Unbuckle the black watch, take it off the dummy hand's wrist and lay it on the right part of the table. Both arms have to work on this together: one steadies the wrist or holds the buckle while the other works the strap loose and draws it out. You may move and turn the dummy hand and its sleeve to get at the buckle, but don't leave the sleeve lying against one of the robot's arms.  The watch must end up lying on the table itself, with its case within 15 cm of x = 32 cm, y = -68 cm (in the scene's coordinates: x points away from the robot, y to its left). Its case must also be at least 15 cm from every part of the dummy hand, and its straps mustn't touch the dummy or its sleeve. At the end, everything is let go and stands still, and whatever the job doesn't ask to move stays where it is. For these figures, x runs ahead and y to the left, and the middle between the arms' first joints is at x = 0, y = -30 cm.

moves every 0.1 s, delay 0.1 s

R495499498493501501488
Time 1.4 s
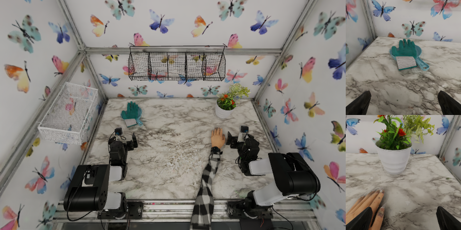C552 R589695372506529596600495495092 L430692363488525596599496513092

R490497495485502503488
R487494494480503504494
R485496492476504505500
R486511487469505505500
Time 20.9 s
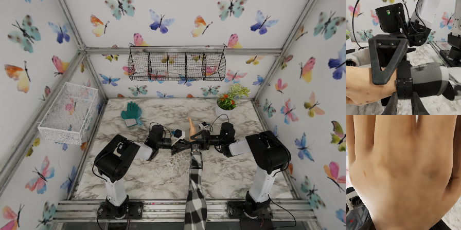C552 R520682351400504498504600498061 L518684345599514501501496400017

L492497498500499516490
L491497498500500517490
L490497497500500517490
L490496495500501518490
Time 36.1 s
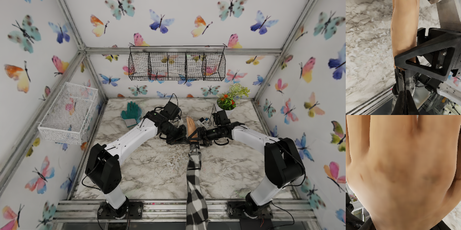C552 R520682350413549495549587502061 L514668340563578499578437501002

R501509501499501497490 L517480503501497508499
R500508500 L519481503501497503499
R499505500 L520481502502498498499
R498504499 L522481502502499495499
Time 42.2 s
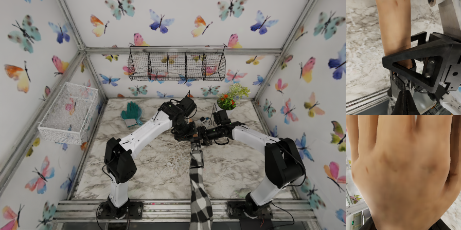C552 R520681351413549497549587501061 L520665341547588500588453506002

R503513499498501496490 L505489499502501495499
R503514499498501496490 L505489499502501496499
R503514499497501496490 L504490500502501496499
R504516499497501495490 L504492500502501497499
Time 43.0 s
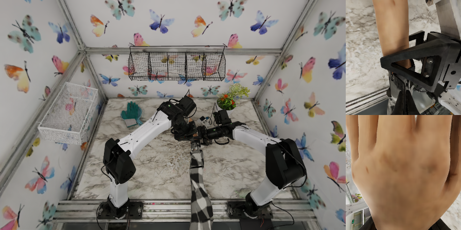C552 R520679351412547497547588503061 L520663341549587501587451505002

R505520500496501494490 L504496501
R505520499496502494490 L504496501
R505521499496502493490 L504497500
R505522499496502493490 L503498500
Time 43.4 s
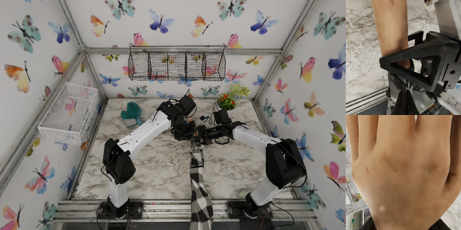C552 R520679351411546497546589503061 L520663341549587501587451505002

R505522498495502493490 L503499500
R505523498495502493490 L503499500
R505524498495502493490 L503499500
R505524498495502493490 L503500500
R505524498495502493490 L503500500
R505524498495502493490 L503500500
R505524497495502493490 L503500500
R505524497494502493490 L503500500
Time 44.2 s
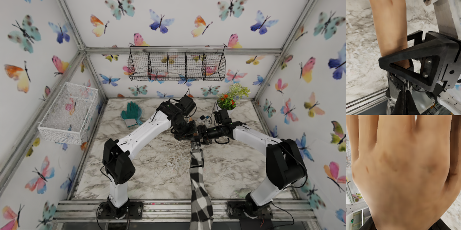C552 R519678351411546498546589504061 L521662341550587502587450504002

R505524497494502493490 L502500500
R505524497494502492490 L502500500
R505524497494502492490 L502500500
R505524497494502492490 L499510500500500492499
R505524497494502492490 L495520500500500484499
R505524497494502493490 L491529500499500479499
R505522497493502493490 L490536500498501478498
R505521498492502494490 L490540501497501478499
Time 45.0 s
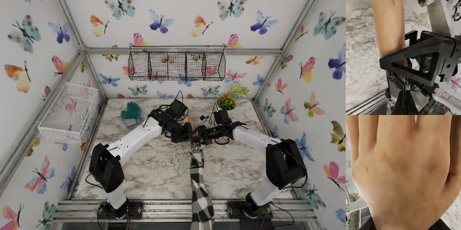C552 R520679351412548498547588507061 L519664341566575505575434502002

R504519498492502495490 L487543502496501479498
R503514497492502496490 L484544502494500480498
R504507498494503498490 L483542502494500480499
R504501500495503499490 L486540503494499483498
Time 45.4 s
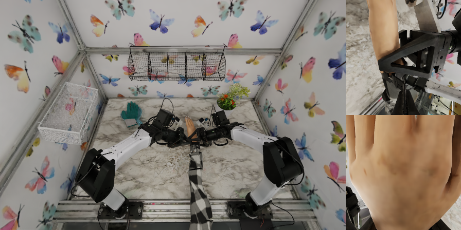C552 R520685351414552496552586504061 L516670340585553504553415498002

R502498500496502500490 L488539504493498486498
R501497501497502501490 L489540505492496489499
R500496502 L489543506491495490498
R500496502 L489546507490495490498
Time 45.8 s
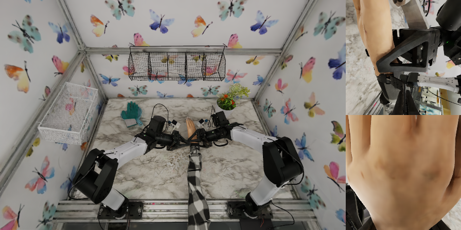C552 R520686350415553495553585501061 L515672339595532502532406494002

R500496502 L490549508489495490498
R501497503 L491552508488495494498
R500496502 L491554508488494499499
R499495502 L491554509486493502499
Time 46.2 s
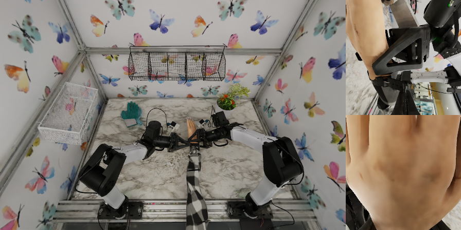C552 R520686350416553496554584498061 L515673339599515499515402491002

R499495502502499502490 L491557509485491504498
R499495502502499502490 L491559509484491505498
R498495501502499502490 L491562509484490506498
R498495501502499502490 L490562509483490508498
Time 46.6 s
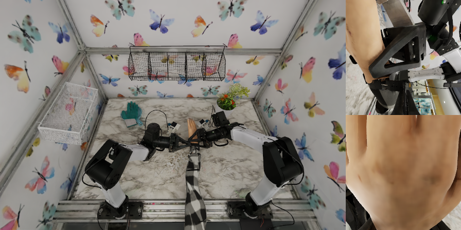C552 R521686350416553496554584498061 L516673339600507496507401488002

R498495501502499502490 L489561509482489509498
R498495501 L489560509481489511498
R498496501 L489560509480488511498
R498496501 L489561509480488512498
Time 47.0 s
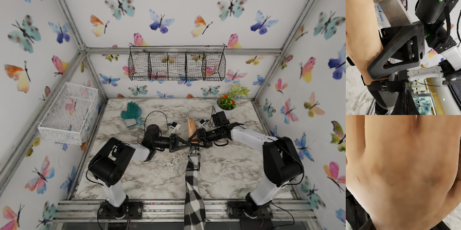C552 R521686350415553496553585498061 L516674339600505496504401486002

R498496501 L489561509480488512498
R498497501 L490560510479489512498
R498496501 L492558510479489512498
R497493501502498503490 L494552509478490512498
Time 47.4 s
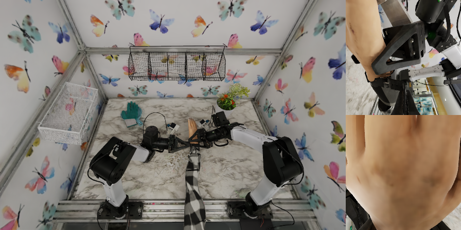C552 R521687350417556497556583497061 L514676339600504497503401484002

R495488500503497505490 L496545509480490511498
R494486501504497506490 L497535509483491510498
R493486501504497506490 L498527509485492509498
R492486500503497506490 L499520508488493507498
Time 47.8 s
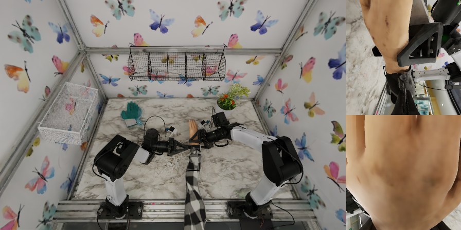C552 R522689351418557497557582496061 L513684339600509499509401493002

R494487500503497505490 L499513507491494505498
R496490499502498503490 L500508506495495503498
R498493499 L499506505497496503498
R499494499 L499504504498497502498
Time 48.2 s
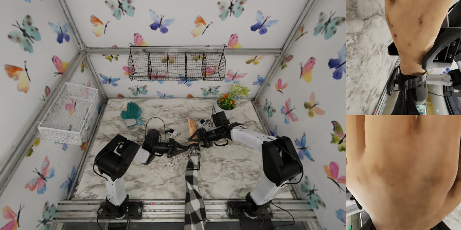C552 R521687351416554497554584498060 L513687340599513501513401502002

R499495499 L499501503
R500496498 L499499502
R500497498 L499499502
R500497498 L500499501
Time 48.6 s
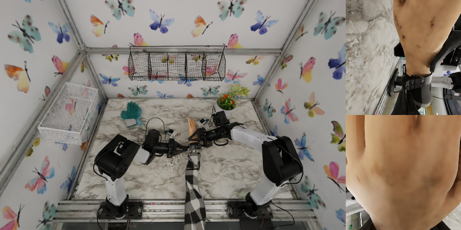C552 R521686351415553497553585499060 L513688340599514503514401504002

R500497498
R500497498
R500498498
R500498499
hold
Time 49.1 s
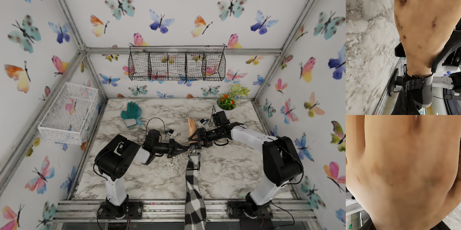C552 R521686351415553497553585499060 L514688340599515502514401504002

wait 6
L494492500501500502499
L488484500501500504499
L487481500501500506499
R501503501 L490481501500501508499
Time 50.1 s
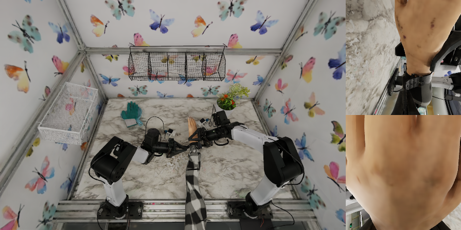C552 R521684351415552497552585500060 L512686340598517503517402503002

R502508500 L493485500499502509499
R502510500498501498490 L494486500499502510499
R502510500498501498490 L495484500500501511499
R502510500498501498490 L496482500501501513499
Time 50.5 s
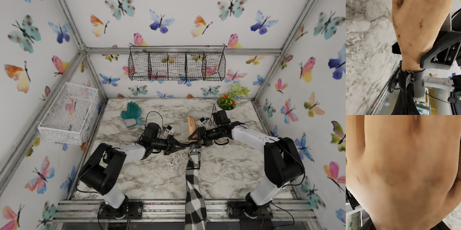C552 R520683351414551497551586501060 L510681340596527503527404504002

R502510499498501498490 L497482499501501515499
R503510499498501497490 L498482499500501516499
R503511498498501497490 L499482499500500516499
R503511498498501496490 L500480499501500516499
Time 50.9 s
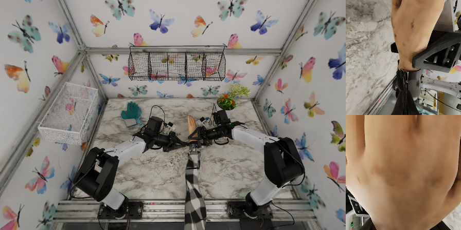C552 R520682351413550497550587501060 L510677340591542502542409504002

R503511499499501496490 L500478499501500515499
R504511499499501496490 L501475499501500514499
R504511500499501496490 L500479500501501508499
R505512500499502496490 L501483501501501503499
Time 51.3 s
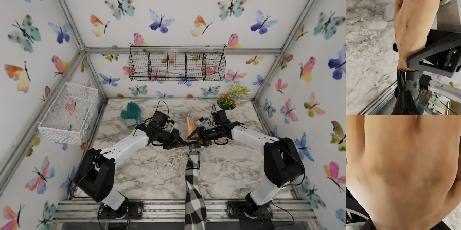C552 R519682350413549496549587501060 L511673340581559502559419504002

R504511500499502496490 L501488502
R504509501499501496490 L503486503502501496499
R504506503500501497490 L504483505503501495499
R504504504 L504482506503501494499
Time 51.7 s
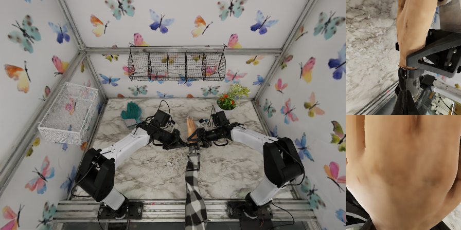C552 R519684349414550495550587500060 L510674339577564501564423505002

R503503504 L504482505503501494499
R503503503 L503483505503501494499
R504504503 L503484505503501494499
R503504503 L503485504502501494499
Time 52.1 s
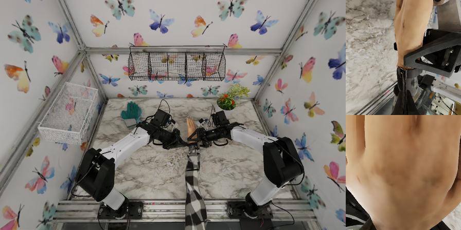C552 R519684350414550495550586500060 L510673339577563501563423505002

R504504502 L503487503502501495499
R504505502 L503489503502500496499
R504506501500501497490 L502490502502500496499
R505507501499501497490 L502491502502500497499
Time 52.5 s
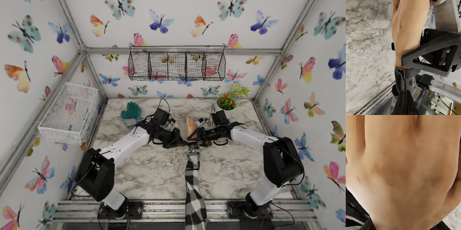C552 R519683350413550495550587501060 L511672340578562501562422504002

R505507501499502497490 L502492502502500497499
R505508501499502497490 L502493502502500498499
R505508500499502497490 L502494502
R505508500499502497490 L501494501
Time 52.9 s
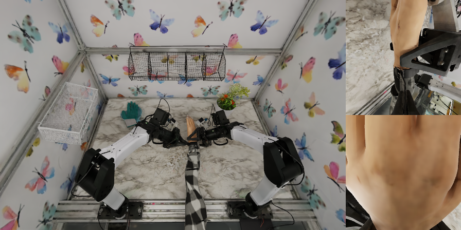C552 R519682350413549495549587501060 L511671340579561501561421504002

R505508500499502497490 L501495501
R505508500499502497490 L501495501
R505509500499502497490 L501496501
R505509500499502497490 L501496501
R506509499498502496490 L501496501
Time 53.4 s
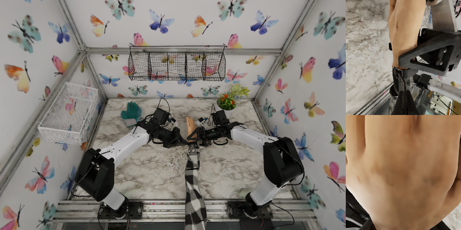C552 R519682350413549495549587502060 L511671340580561501561421504002

R506509499498502496490 L500497500
R506509499498502496490 L500497500
R506509499498502496490 L500497500
R506509499498502496490 L500497500
R506509499498502496490 L500497500
R506510499498502496490 L500498500
R506510499498502496490
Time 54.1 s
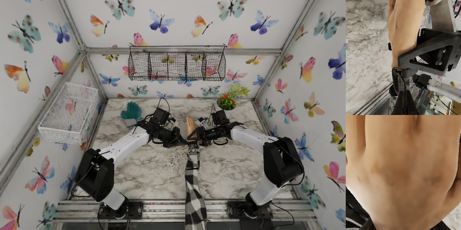C552 R519682351413549495548587502060 L511671340580560501560420504002

R506510499498502496490
R507511499498502495490
R507511499498502495490
R507511499498502495490
R507511499498502495490 L502497501501501503499
R507511499498502495490 L504494501501500507499
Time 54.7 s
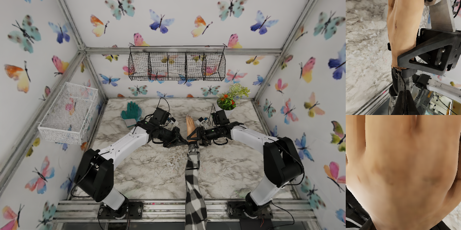C552 R518682350412548495548588502060 L511670340580560501560420504002

R507512499498502495490 L505491501500500511499
R508515499497503494490 L505494500499500513499
R510520498497504492490 L506498500498501514499
R511523498497504491490 L506499500498501514499
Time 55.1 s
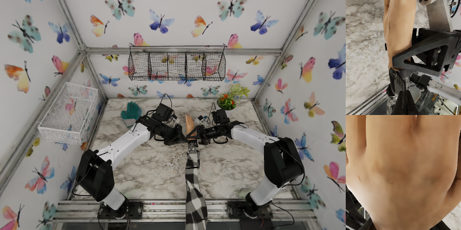C552 R517678351410544494544590504060 L512665340574567503567426503002

R511525499497504490490 L510499501499501514499
R511526498497504490490 L514499500499501515499
R511526498497504490490 L518498500499502515499
R510527498497504490490 L519497500499502514499
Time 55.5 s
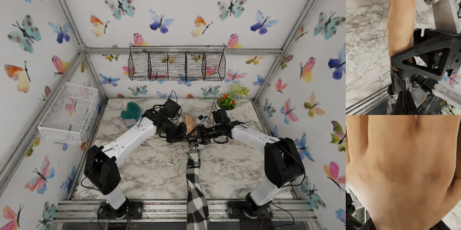C552 R518677351410544495543590504060 L514663340563578502577437504002

R510528496496503489490 L516498499500502510499
R508528495496503489490 L516501498500502506499
R507529494496502489490 L517502497501503503499
R507528495496502489490 L519503498501503502499
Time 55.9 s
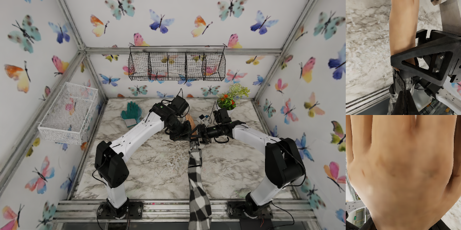C552 R519677352410543496543590504060 L516662341554584502584446506002

R507528495496502490490 L520504499501503501499
R507528495496503490490 L522505499501504501499
R506528495496503490490 L523505499502504501499
R506528494495503490490 L522506498502504501499
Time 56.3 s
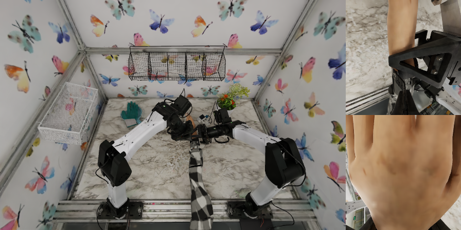C552 R519677352410544496543590505060 L518662341551586502586449508002

R506528494495503490490 L520505498502505500499
R505527494495503490490 L518505498502505499499
R505527494495503490490 L518504498501505498499
R505526494495503490490 L518504498502505498499
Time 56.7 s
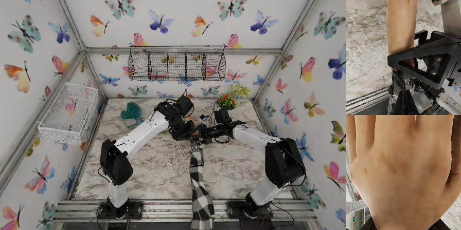C552 R519678352410544497544590505060 L518663342550587503586450508002

R505526494495503490490 L518504498502505498499
R505526494495502490490 L517504498501505498499
R504524494495502491490 L514502498501505498499
R503523494495502492490 L511500498501504497499
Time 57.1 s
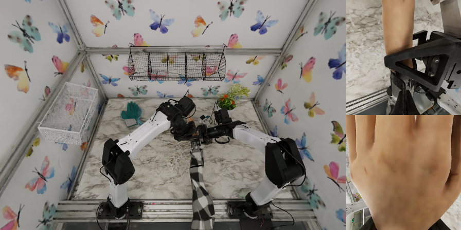C552 R520679352411546497546589504060 L520664342549587502587451507002

R501521494496502493490 L508499498501503497499
R500520494496501493490 L507498498501503497499
R500520494496501493490 L506498498501503497499
R500520495496501493490 L506498498501503497499
R500520495496501494490 L505498498501503498499
R500520495496501494490 L505498498501502498499
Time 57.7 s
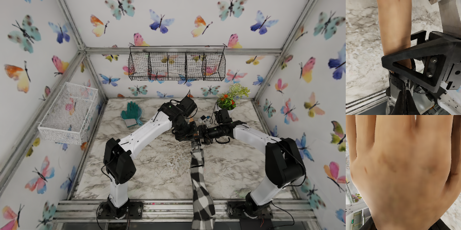C552 R521679352412547497547588503060 L521664342549587502587451506002

R500520494496501493490 L504498498
R499520494496501493490 L503498498
R499520494496501493490 L503499498
R499520494496501494490 L503499498
R499520494496501494490 L502499498
R499520494496501493490 L502499499
R499520494496501493490 L502499499
R499520494496501493490 L502499498
R499520494496501494490 L502499499
R499520494496501494490 L501499499
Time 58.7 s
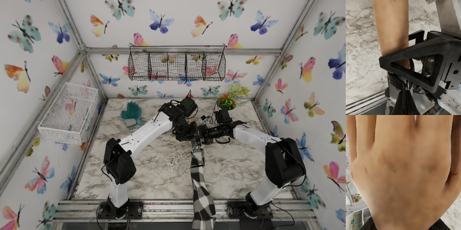C552 R521679352412547497547588503060 L522664342550587502587450504002

R499519494496501494490 L501498499
R499519494496501494490 L501498499
R499519494496501494490 L501498499
R499519494496501494490 L501498499
R498519494496501494490 L500498499
R499519494496501494490 L504502497
R499519494496501494490 L506505495
R498519494496501494490 L507506495
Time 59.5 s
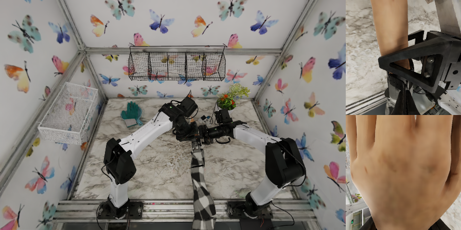C552 R521680352412547497547588503060 L523665342550587502586450504002

R498518494496501494490 L506506495
R497515495496501495490 L505506496
R496513496496501496490 L505506497
R495512496496501497490 L506506497
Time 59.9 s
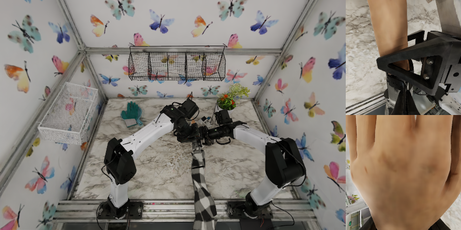C552 R522682352413550498550587503060 L524667341550586502586450503002

R493510496496501498490 L506507497
R493509496496501499490 L506507497
R492507496496501499490 L505506497
R491505497496501500490 L505504498
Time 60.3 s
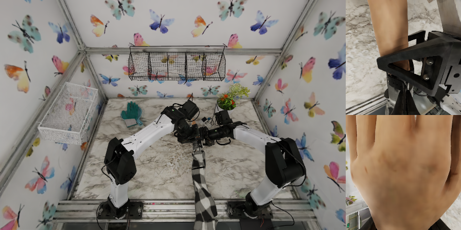C552 R523683351414552498552586503060 L524669341550586502586450503002

R491504497496501500490 L505503498
R490504497496501500490 L504502498
R490504497496501500490 L504502498
R491504497496501500490 L504502498
R491504497496500500490 L504503498
R491504497496500500490 L504502498
R490504497496501500490 L504502498
R490504497496501500490 L504502498
R490504497496501500490 L504502498
R490504497496500500490 L504502498
R490504497496500500490 L504502498
R490504497496501500490 L503503498499499492499
R490504497496501500490 L503505498499499485499
R489502497495500501490 L502504498499499479499
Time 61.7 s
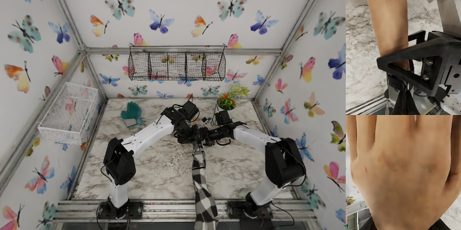C552 R524684351415553498553585503060 L525670341553585503585447503002

R488500497495500502490 L501502498499499476499
R488499497495500503490 L501503499498500476499
R488498498495501503490 L500503499498500476499
R488497498495501503490 L500503500498500476499
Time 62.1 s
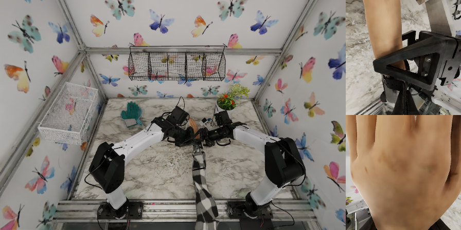C552 R524686351416554498554584504060 L524671341572569504569428502002

R488497498495501503490 L500504499497500476499
R488496498495501504490 L499504500497501476499
R487496497494501504490 L499505500497501476499
R487495497495501504490 L498505500497501476499
